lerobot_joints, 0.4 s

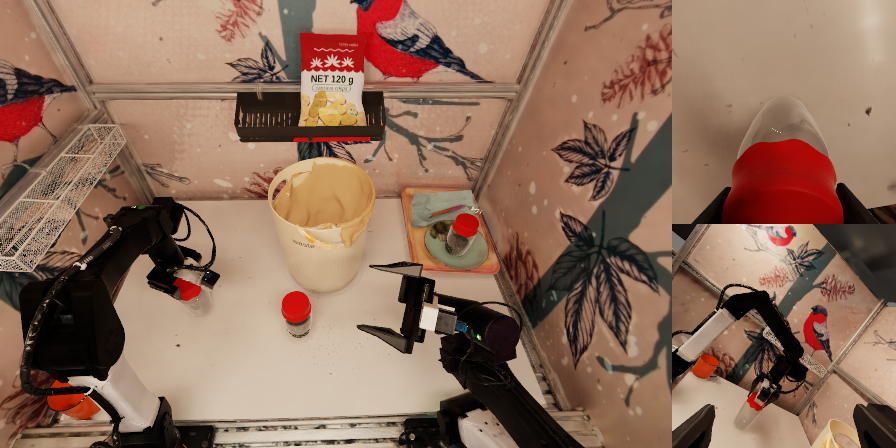R joints 14 44 20 69 -66 3, 139 -112 364, 6 95 29, 76 -23 60, 93. L joints 2 99 82 -70 2 113, 324 312 126, 3 -1 -100, -93 37 -3, 65. Camera -127 -40 841, 67 -3 -74, -3 -100 1
{"right_j1.pos": 13.9, "right_j2.pos": 44.4, "right_j3.pos": 20.2, "right_j4.pos": 69.2, "right_j5.pos": -66.1, "right_j6.pos": 2.7, "right_grip.pos": 99, "left_j1.pos": 1.9, "left_j2.pos": 99.2, "left_j3.pos": 81.8, "left_j4.pos": -69.8, "left_j5.pos": 2.0, "left_j6.pos": 113.4, "left_grip.pos": 69}

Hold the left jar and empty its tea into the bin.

{"right_j1.pos": 13.9, "right_j2.pos": 44.4, "right_j3.pos": 20.2, "right_j4.pos": 69.2, "right_j5.pos": -66.1, "right_j6.pos": 2.7, "right_grip.pos": 100, "left_j1.pos": 2.0, "left_j2.pos": 99.3, "left_j3.pos": 81.1, "left_j4.pos": -71.2, "left_j5.pos": 1.8, "left_j6.pos": 113.5, "left_grip.pos": 100}
